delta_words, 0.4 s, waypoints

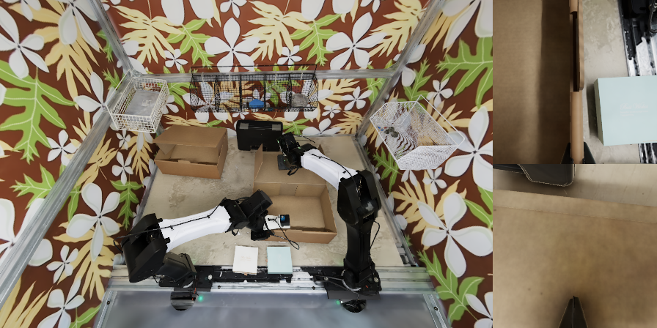R 164 774 566, 0 87 49, 100 -3 4, 0. L 69 768 246, 57 82 -4, -6 -1 -100, 9. Camera 878, -3 80 59, 100 4 0

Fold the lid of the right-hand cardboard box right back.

R left 10 down 17 near 72 tipnear 10 cw 5 tipleft 2 L right 1 tipaway 0 close 4
